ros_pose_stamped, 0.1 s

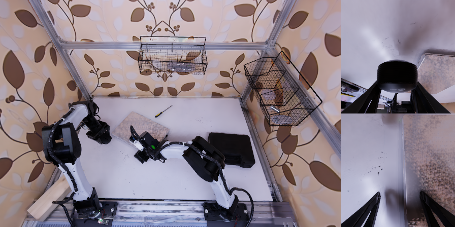R 292 124 30, 32 57 -76, 87 -49 0, 76. L 347 333 77, -9 -19 -98, 91 -42 -1, 57. Camera -130 -58 888, 63 2 -77, 1 -100 -1
right_pose: {position: {x: 0.2915, y: 0.1244, z: 0.0298}, orientation: {x: -0.808, y: -0.474, z: -0.302, w: 0.175}}
right_gripper: {position: 0.0763}
left_pose: {position: {x: 0.3472, y: 0.3334, z: 0.0769}, orientation: {x: 0.837, y: 0.537, z: -0.091, w: 0.054}}
left_gripper: {position: 0.0568}

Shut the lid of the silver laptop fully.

right_pose: {position: {x: 0.2855, y: 0.1121, z: 0.0636}, orientation: {x: -0.812, y: -0.476, z: -0.292, w: 0.170}}
right_gripper: {position: 0.0764}
left_pose: {position: {x: 0.3472, y: 0.3335, z: 0.0769}, orientation: {x: 0.837, y: 0.536, z: -0.092, w: 0.054}}
left_gripper: {position: 0.0163}
